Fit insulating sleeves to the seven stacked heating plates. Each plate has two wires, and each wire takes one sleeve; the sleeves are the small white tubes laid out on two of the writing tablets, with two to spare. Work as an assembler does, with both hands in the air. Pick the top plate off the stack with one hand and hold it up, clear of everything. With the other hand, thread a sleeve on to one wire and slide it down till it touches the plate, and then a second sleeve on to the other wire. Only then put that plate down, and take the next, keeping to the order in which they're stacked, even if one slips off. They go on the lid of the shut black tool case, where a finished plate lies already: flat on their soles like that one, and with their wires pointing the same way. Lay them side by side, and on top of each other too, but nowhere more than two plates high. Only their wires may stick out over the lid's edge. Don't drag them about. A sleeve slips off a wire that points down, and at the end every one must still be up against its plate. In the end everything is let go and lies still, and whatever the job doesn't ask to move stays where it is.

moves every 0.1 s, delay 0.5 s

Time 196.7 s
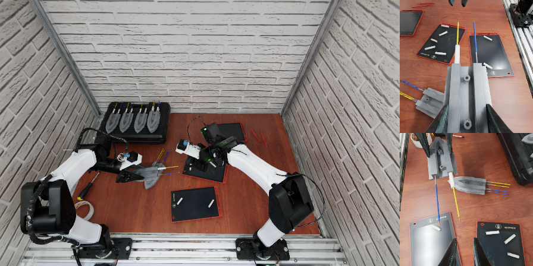C551 R489683355430571512519502598017 L443691349582557505507499400042

R523514524504515502500
R522515525505515502505
R522517527505516503505
R528527529503519502500
R524523524502516501500
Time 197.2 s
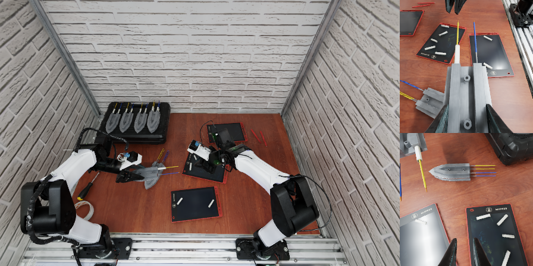C551 R500693362433571524536503593017 L443691349582557505507499400042

R522522524503516501500
R522522525504516502500
R525526526503518502500
R524524523503516502500
R518519519504514502500
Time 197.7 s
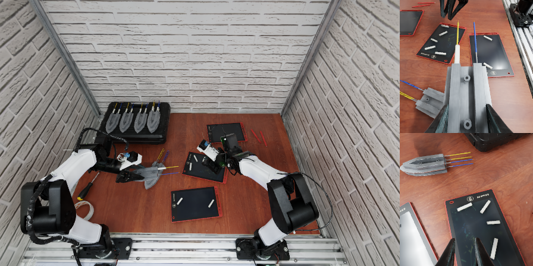C551 R508702369438569536552502586021 L443691349582557505507499400042

R513515515505512502500
R510514512504510501500
R510513510503509501500
R509510509503508501500
R509508508502508501500
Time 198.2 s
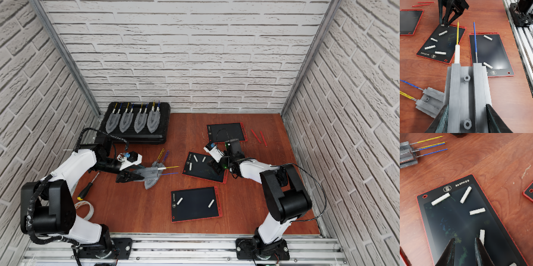C551 R514713376443568547565502576021 L443691349582557505507499400042

R509509507502507500500
R509509506502507500500
R509510505501507500500
R508509503501506500500
R507505503501505500500
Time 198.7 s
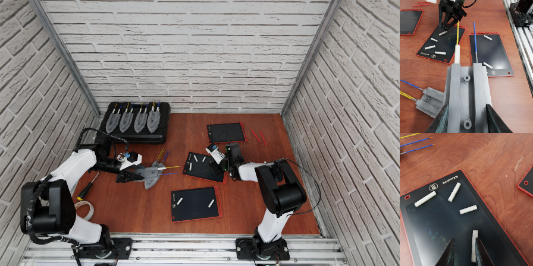C551 R515718378446567551569501572021 L443691349582557505507499400042

R507502502501504500500
R507501502501504500500
R506502501501504500500
R506502501501504500500
R506502501500503500500
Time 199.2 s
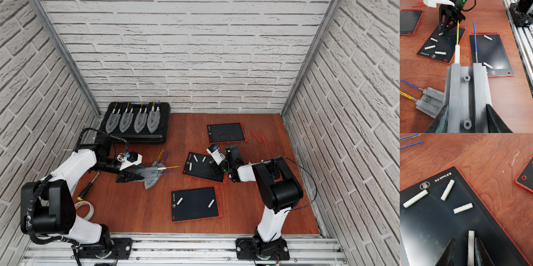C551 R516720379447566553572501570021 L443691349582557505507499400042

R504500502
R503500502
R502500501
hold
hold
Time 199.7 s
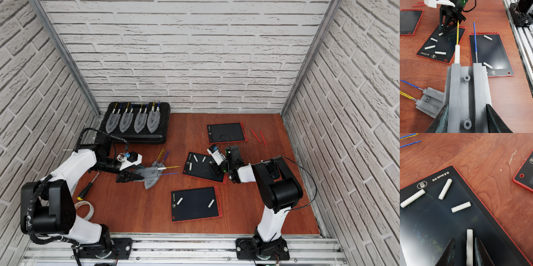C551 R517721379448566555573501568021 L443691349582557505507499400042

hold
hold
R501503499
R502506499
R502507500500501499500
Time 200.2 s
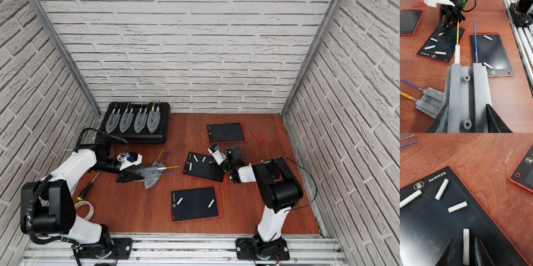C551 R518721379449566556574501567021 L443691349582557505507499400042

R500509500
R499508500
R498506500
R498503500
R498500501
R498500500
R498501500
R498501500
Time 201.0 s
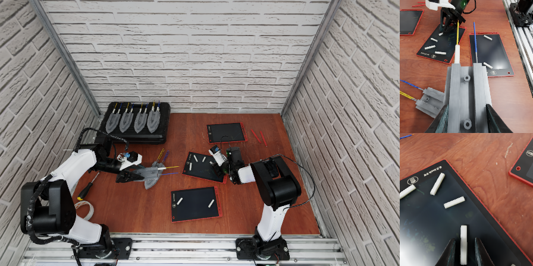C551 R519724379450566556575500566021 L443691349582557505507499400042

R498501499
hold
hold
R500502500500500500492
R500503500500500500492
R500503500500500500482
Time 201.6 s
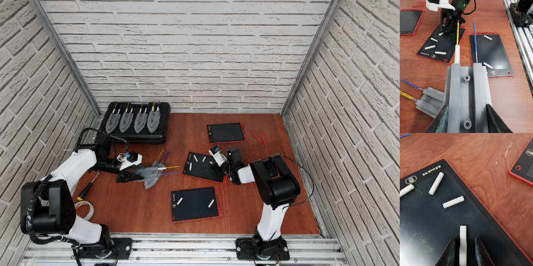C551 R518724380450566557575500566021 L443691349582557505507499400042

R500503499499500500486
R500503498
R500503497
R500503497
R501491498499497500496
R501478498498494499496
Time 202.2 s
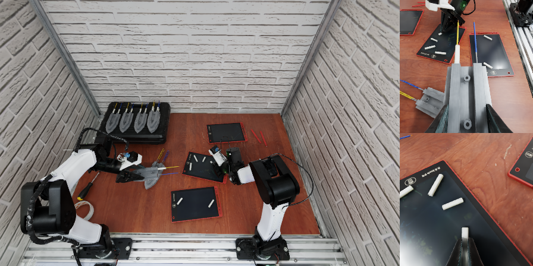C551 R518724380450565557575500566005 L443691349582557505507499400042

R496462492498486498496
R491447488499479499496
R484441480501474499496
R480447469500471499496
R476458457497469498496
R474464451496469498496
R471463449497468498496
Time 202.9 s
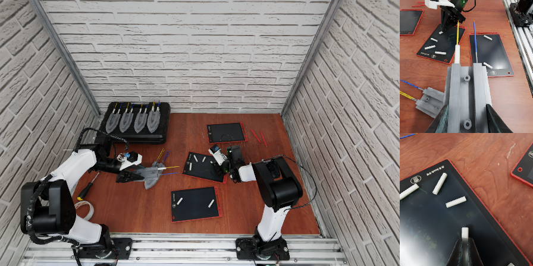C551 R517715379446567551568499573005 L443691349582557505507499400042

R469461447498468499496
R470459448499468500496
R471458448499469500496
R472461451498471500496
R475465456498474500496
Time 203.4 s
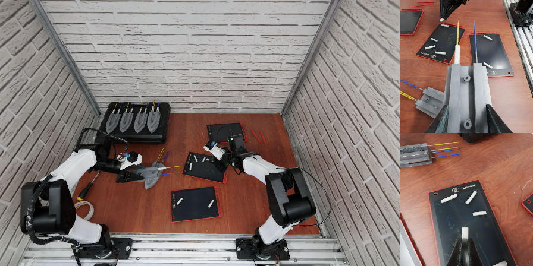C551 R511703369436570533545499589005 L443691349582557505507499400042

R479470461498478501496
R487479471498485501496
R487484477498488502496
R486486482498490502496
R483484485499491503496
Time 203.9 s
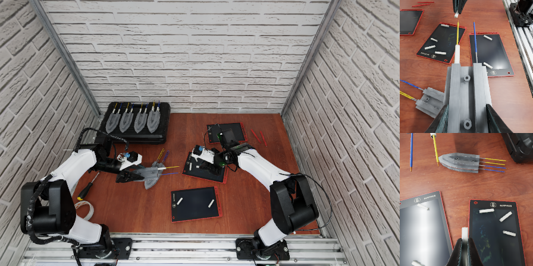C551 R499690354432573508510499599005 L443691349582557505507499400042

R483485487499492503496
R485487489498493503496
R486488491498494503496
R487489492498495503496
R487490492499496503496
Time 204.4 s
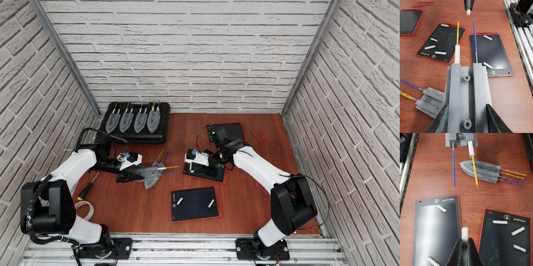C551 R495688349432574500500500600005 L443691349582557505507499400042

R488489492499497503496
R490489494499497503496
R492488497500498503496
R494488498500498503496
R494488497500498503496
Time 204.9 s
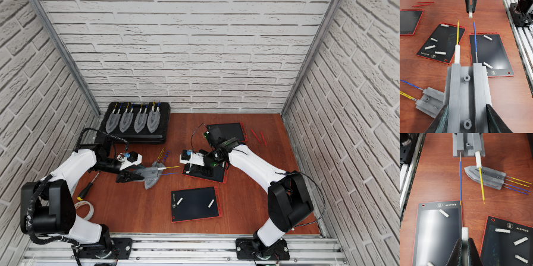C551 R491687348432574497496500600005 L443691349582557505507499400042

R494488497500498503496
R494489497500498503496
R496491496499498503496
R498494495
R499496496
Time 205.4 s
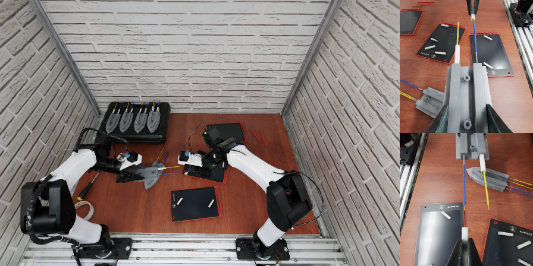C551 R490688347432574496495501600005 L443691349582557505507499400042

R500497497
R500498498
hold
hold
hold
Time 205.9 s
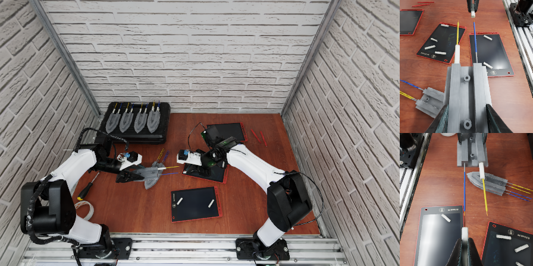C551 R489685347431572495494501600005 L443691349582557505507499400042

R497500501
R495500501
R492501501
R491501503
R493502504
R495502506
R497502506
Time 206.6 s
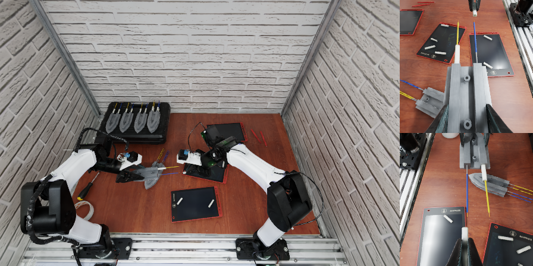C551 R488685346430572494493502600005 L443691349582557505507499400042

R497502506
R498502506
R498502506
R498502505
R499501504
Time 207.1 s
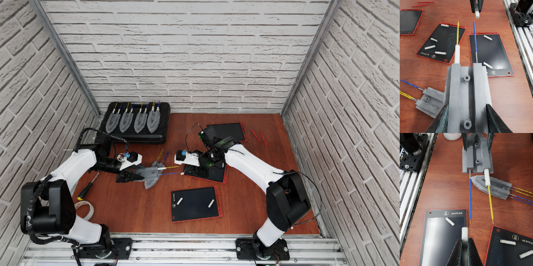C551 R487684345430571493492503600005 L443691349582557505507499400042

R500501503
R501501502
R501501502
hold
hold
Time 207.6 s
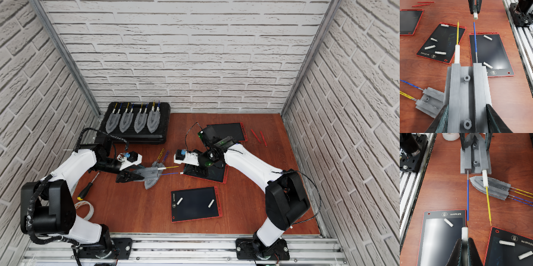C551 R486685346430571493493502600005 L443691349582557505507499400042

hold
R498501499
R495501500
R493501500
R494500500
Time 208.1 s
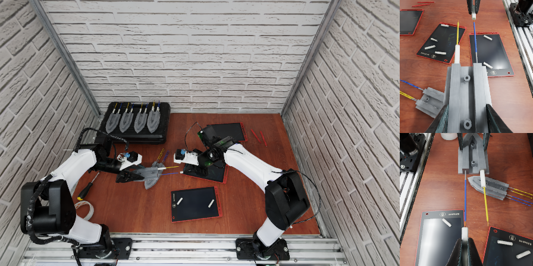C551 R486685347430571495493501600005 L443691349582557505507499400042

R497499500
hold
hold
hold
R486500499
R473502498
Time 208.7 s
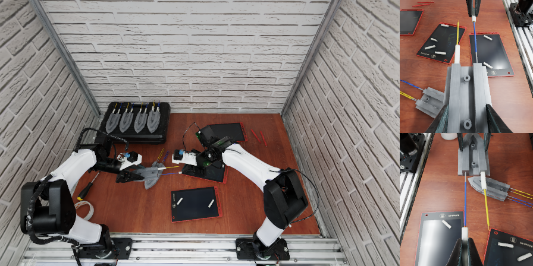C551 R484685347431572494493502600005 L443691349582557505507499400042

R462503497
R463505499
R469504501
R478501501
R482500501
R484500501
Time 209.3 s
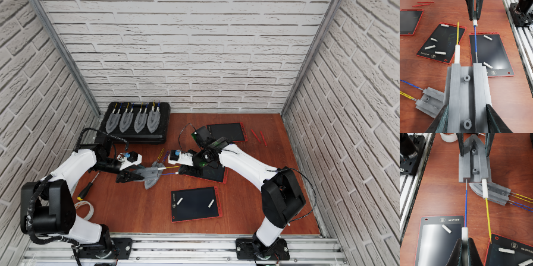C551 R477686345431572493491501600005 L443691349582557505507499400042

R484501501
R486502501
R489502501
R490501501
R490501501
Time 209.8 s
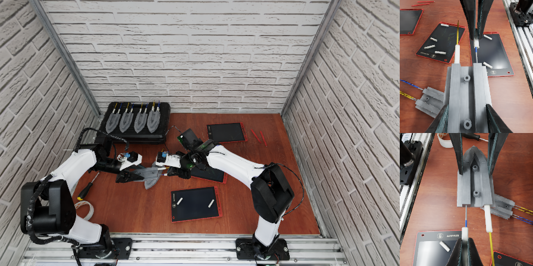C551 R468687345431572494493501600005 L443691349582558505507499400042

R490501501
R492501502
R495501502
R497501502
R498501502
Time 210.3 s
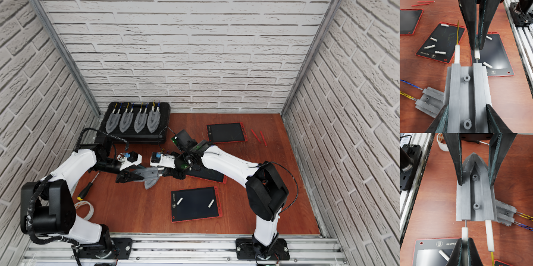C551 R463687345431572494493502600005 L443691349582558505507499400042

R498501501
R498501501
hold
hold
hold
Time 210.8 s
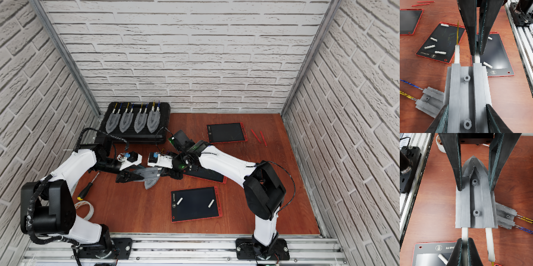C551 R462688345431572494494502600005 L442691349582558505507499400042

hold
R499500500501500500514
R499500500501500500513
R499500500501500500510
R502501500
R504501500
R504501500
R512490500
R520478501
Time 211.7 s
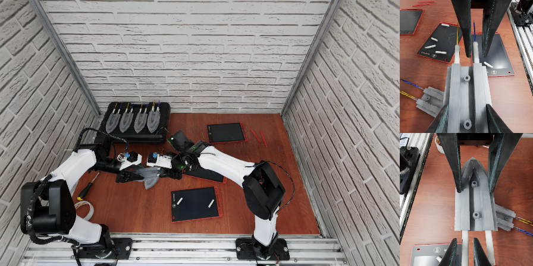C551 R460687345430571495493500600017 L442691349582558506508499400042

R533475501
R543471502
R542474499
R540483494500503502500 L497493512499493500490
R538493490498509501500 L493486525499486501490
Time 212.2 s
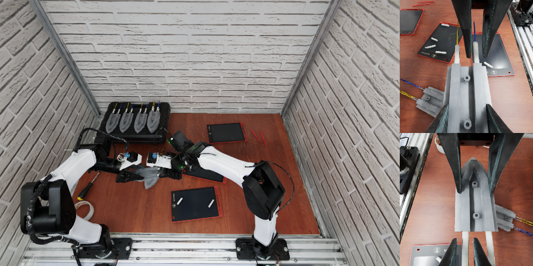C551 R461688345432573494493502600017 L442691349582558506508499400042

R539497491498515501500 L490480538500479501490
R537492499500520502500 L488476547502476502490
R526489504502517503500 L488480540502480502490
R525490507502519503500 L485484544502478504490
R528494508502520502500 L482487548502476505490
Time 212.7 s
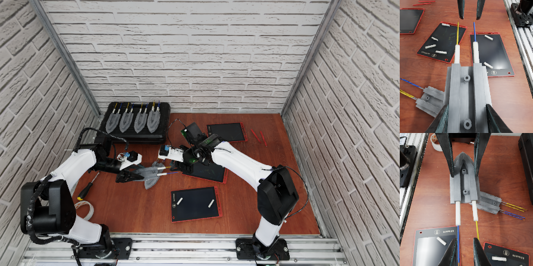C551 R477681346432573500501501600017 L442690351581557509514496401042

R526496506501518502500 L483490543502479505490
R523496508502517502500 L482490548503478505490
R519497510503515502500 L481491553503476506490
R516500509502512501500 L482494548504479506490
R517501510502513501500 L481496553504477506490
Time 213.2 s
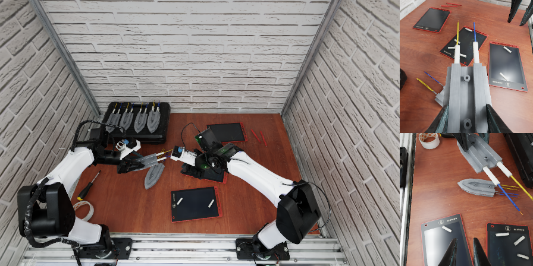C551 R486680346432572514520501598017 L440685362578557524534492406042

R516500511502514502500 L480496556504475506490
R515500508503512502500 L482495551505478506490
R512501510503512502500 L481493555506476506490
R510503512503513502500 L480492558506474506490
R509503512503511502500 L481491553507478506490
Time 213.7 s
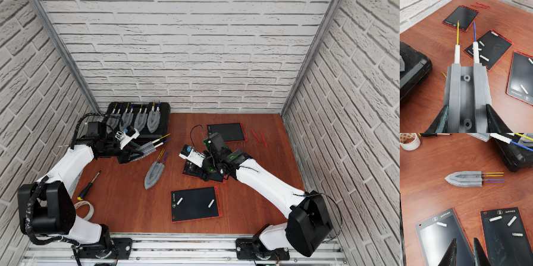C551 R492680348435572525536500593017 L436683374570560539554490417042

R508504512503512502500 L479490556507476506490
R506505514504513502500 L477489559508474506490
R505503512503512502500 L480488553508477506490
R503505513503513502500 L479488556509475507490
R501507514503514502500 L477487558508473507490
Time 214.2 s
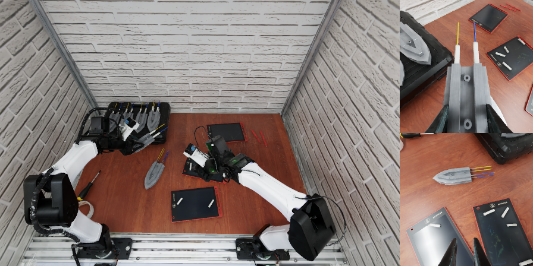C551 R495684351440572534550500587017 L433686389557565551573489433042

R500509511503511502500 L478485553509476506490
R499512511502512501500 L476485556509474506490
R498512513502513501500 L474485557509472506490
R498509511502511501500 L477485552509475506490
R499511511502512501500 L476488553509474506490
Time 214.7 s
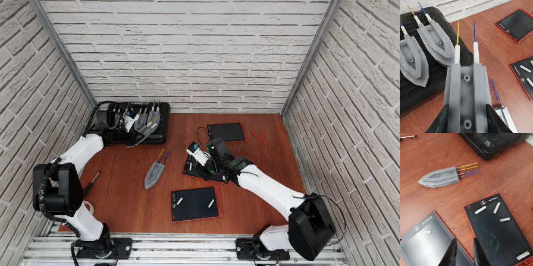C551 R497686356444570544561499579017 L430687401543568559586490449042

R500511512503513502500 L474491553508472507490
R500509510503511501500 L476489549509475506490
R499510511502512501500 L476496547508476506490
R499510512503513502500 L474502546507477506490
R499508511503512502500 L476500543508480506490
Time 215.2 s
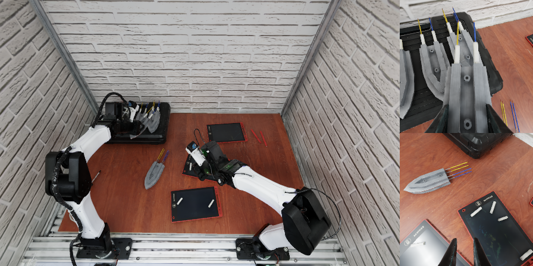C551 R495691359451570551571499570017 L426688416525570567596493472042

R499510512503513502500 L478503539508484506490
R499511514503515501500 L479504535508488506490
R499514515503517501505 L482499531509490505490
R499514516503518501505 L484496526510492505490
R498509517504518502500 L485492520510492505490
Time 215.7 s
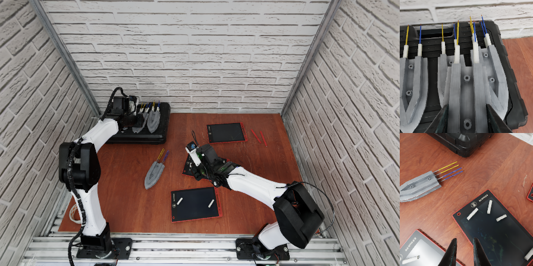C551 R494695362457570557579499562017 L423693429511571570599495489042

R497505519505518503500 L485490519511493505490
R496503520506518504500 L485493518510493505490
R496502521506519504500 L486496517510493505490
R497504520506519503500 L486500515509493505490
R497505519505519503500 L486502514508493505490
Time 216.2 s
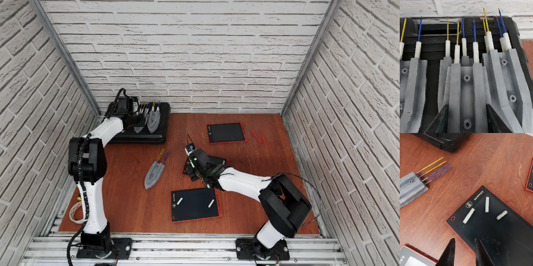C551 R493703366468571562588497548021 L422699433508572569600496493042

R498507518505519503500 L486501515508493505490
R499508516505519503500 L486500515508493505490
R500508515505519502500 L486502514508493505490
R500508513505518502500 L486503513507492506490
R502508511505517501500 L486503512506493506490
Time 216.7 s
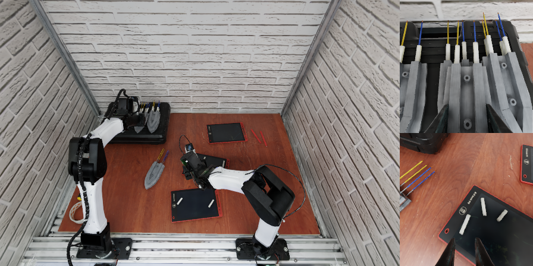C551 R491709371481570569595497530021 L422700434508571570600496493042

R504509508504515501500 L485504511506493505490
R506509505503513500500 L484504511506492505490
R506505504503509499500 L485504511505493505490
R505503503503508499500 L486504510505493506490
R505504502503507499500 L486505510505493506490
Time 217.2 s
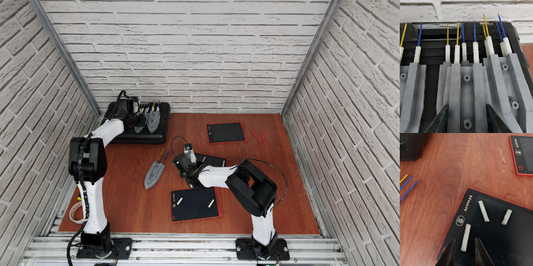C551 R488715376493568573599499511021 L422700435508569572600496493042

R504505502502507498500 L486505510504493506490
R505507502502507498500 L485505510504493505490
R504506502502507498500 L485505509504492505490
R505503501502505498500 L485505509504493506490
R505501500502504498500 L486505508504493505490
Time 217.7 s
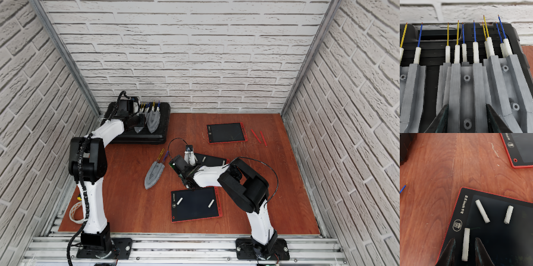C551 R489719377500567574600500500021 L422700436508569572600495493042

R505499500502503497500 L488503506503494505490
R505499500502503497500 L491502503501496503490
R505499500502502497500 L494501501500497502490
R505499500501502497500 L497501499
R505500500501501497500
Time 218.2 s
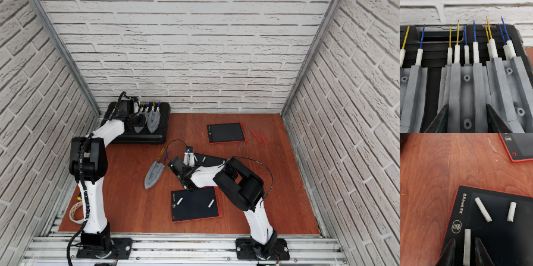C551 R489721378502567575600501496021 L420701438504566575600498496042

R504500500
hold
hold
hold
hold
